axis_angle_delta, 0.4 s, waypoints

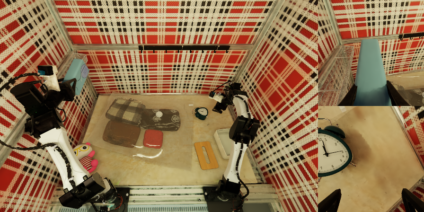R 554 -394 107, 43 23 -87, 80 -54 25, 91. L 357 428 511, 99 -10 -9, -10 -99 -3, 39. Camera -107 53 912, 63 -2 -78, -1 -100 1

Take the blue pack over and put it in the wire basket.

right position: -4.0 5.4 -1.4; rotation: -0.23 0.90 0.36 13.6; gripper: 9.2
left position: 9.0 10.7 -0.4; rotation: 0.33 -0.14 0.93 7.5; gripper: 2.8
